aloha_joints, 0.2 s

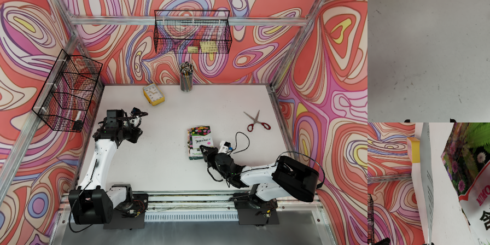R joints 58 76 12 45 23 97, 233 -58 103, 80 52 -29, -24 -17 -96, 2. L joints 0 64 53 -45 18 23, 289 253 169, 54 -31 -78, -46 -89 3, 29. Camera -192 39 985, 54 -1 -84, -1 -100 0
[0.003, 1.110, 0.920, -0.780, 0.309, 0.395, 0.31, 1.020, 1.323, 0.204, 0.791, 0.408, 1.693, 0.02]

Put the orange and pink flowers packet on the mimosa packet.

[0.009, 1.110, 0.902, -0.735, 0.271, 0.368, 0.32, 1.022, 1.312, 0.208, 0.793, 0.478, 1.712, 0.00]
